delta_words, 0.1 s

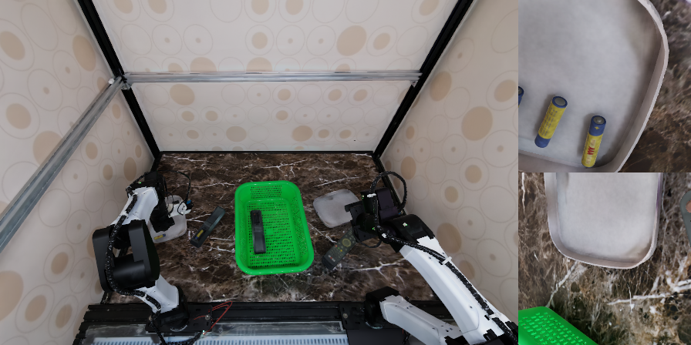R 315 690 386, -4 81 58, 30 57 -77, 72. L -344 786 406, -16 99 5, 55 13 -82, 20. Camera 881, 1 76 65, 100 -1 0

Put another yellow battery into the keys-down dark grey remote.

R right 0 tipaway 0 L left 19 up 2 away 2 tipnear 4 cw 7 tipleft 3 open 1
